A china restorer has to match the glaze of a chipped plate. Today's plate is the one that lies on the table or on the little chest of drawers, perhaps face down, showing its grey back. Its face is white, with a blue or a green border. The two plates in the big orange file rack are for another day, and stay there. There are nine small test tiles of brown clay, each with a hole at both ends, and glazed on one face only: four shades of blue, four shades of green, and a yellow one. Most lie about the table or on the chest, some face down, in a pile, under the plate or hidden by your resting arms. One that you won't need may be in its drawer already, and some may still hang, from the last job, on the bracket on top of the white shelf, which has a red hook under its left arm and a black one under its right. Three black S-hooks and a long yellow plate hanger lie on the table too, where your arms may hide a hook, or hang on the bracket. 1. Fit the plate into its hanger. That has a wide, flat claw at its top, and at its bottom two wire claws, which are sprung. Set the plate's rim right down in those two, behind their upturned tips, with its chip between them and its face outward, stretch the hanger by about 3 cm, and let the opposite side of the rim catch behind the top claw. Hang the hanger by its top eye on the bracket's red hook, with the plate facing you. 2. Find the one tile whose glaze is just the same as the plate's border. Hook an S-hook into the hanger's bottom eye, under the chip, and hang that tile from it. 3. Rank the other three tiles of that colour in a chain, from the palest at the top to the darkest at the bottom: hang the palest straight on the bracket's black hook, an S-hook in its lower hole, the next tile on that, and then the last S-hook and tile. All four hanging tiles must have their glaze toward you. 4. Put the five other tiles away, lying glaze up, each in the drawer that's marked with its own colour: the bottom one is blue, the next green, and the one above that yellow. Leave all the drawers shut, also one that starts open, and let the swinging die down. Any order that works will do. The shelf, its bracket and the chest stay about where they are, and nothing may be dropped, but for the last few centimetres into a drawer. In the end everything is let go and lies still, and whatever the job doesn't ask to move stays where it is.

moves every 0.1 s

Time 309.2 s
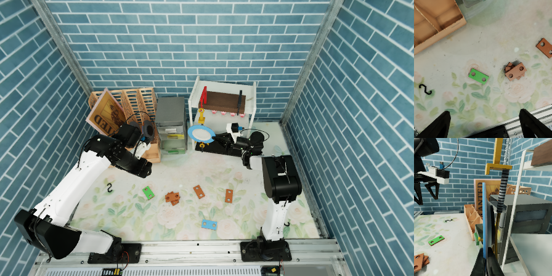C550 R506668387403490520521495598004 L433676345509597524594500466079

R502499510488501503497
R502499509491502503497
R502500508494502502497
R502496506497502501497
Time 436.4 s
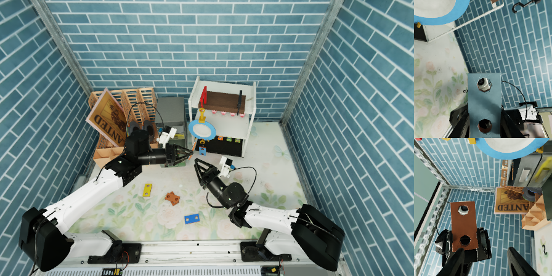C550 R491658346434480572491598518051 L490650350594522527530409470033

R539513484512496467500 L527495531526471525500
R537516491513495460500 L526498534526469527500
R532524495512494455500 L523497536527467527500
R528529494510493452500 L522494535528467527500
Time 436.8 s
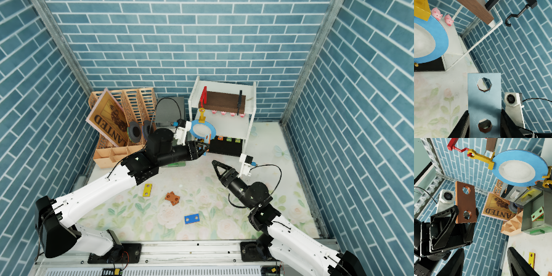C550 R509657345432488572521592534051 L504646356579530553556429457033

R527523493510491453500 L520492534528467527500
R529516491512490455500 L519489533529467526500
R531513490513490456500 L518487532529467526500
R531511488513490457500 L518486529529467526500
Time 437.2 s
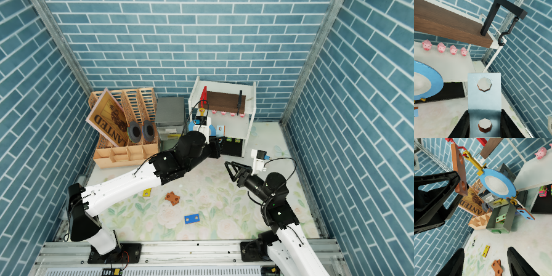C550 R523658346432507573556569545051 L516643365556527579580458458033

R531511488513490457500 L519484528528468526500
R532508487514490458500 L520482525528469525500
R533506489515490459500 L521484522526472521500
R534506490514490460500 L522487518523475518500
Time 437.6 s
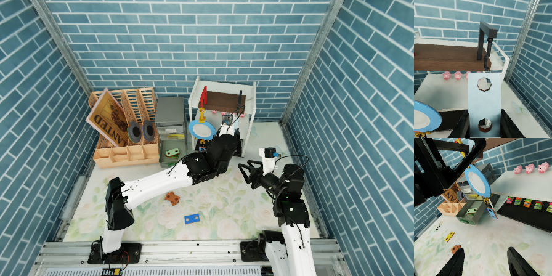C550 R538659346439524576579533552051 L528639373530513595595489472033

R533503493512492464500 L511492511515482512500
R532499495511494468500 L500494505508488507500
R517499494508494478500 L491494501504492503500
R504499493505494488500 L492491500503495500500
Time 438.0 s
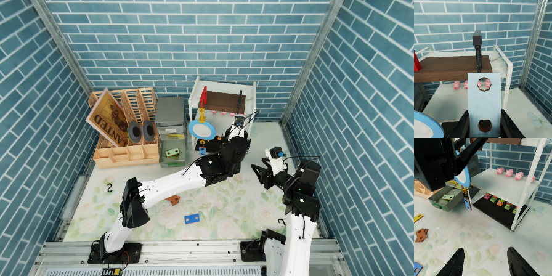C550 R550659347449534579584503554051 L530638376519506598598500481033

R496499493502494495500 L495494500502496499500
R495496495501495498500 L496496499
R495495496501496500500 L497497499
R496493497501497501500
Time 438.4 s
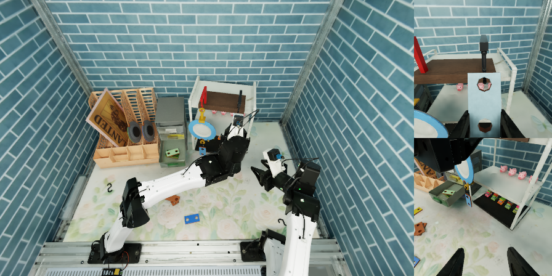C550 R549660346447535577582499557051 L529637376516505599599500484033

R497494498
R498496499 L501501498
L502501498
L501501499
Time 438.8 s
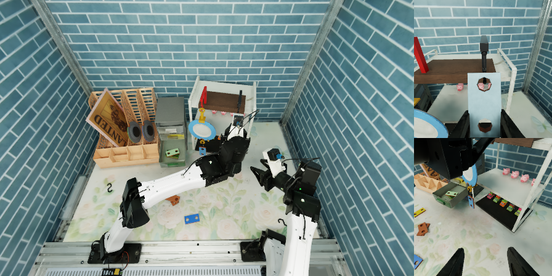C550 R548658345445534577581499558051 L529637376516504599599500484033

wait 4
L500503506
L501505511
L501505514499501500500
L503506515
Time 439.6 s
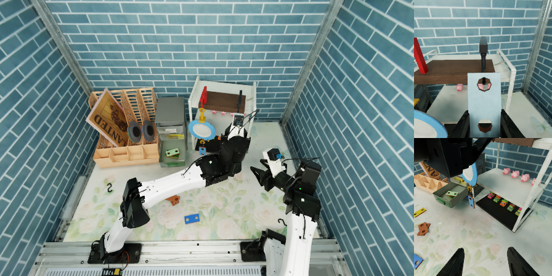C550 R548659345445534576581499559051 L529636376516504599599499484033

L503507514
L503510511
L504512511
L505513513
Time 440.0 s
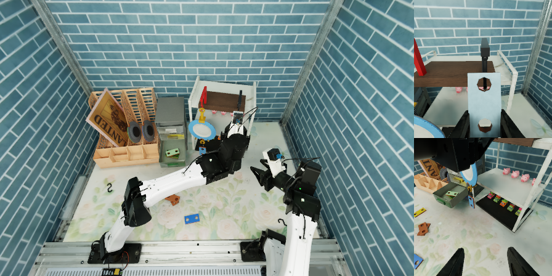C550 R548659345445534576581499559051 L529636378516504599599498484033

L505513517
L504514519
L503513515
L502513513
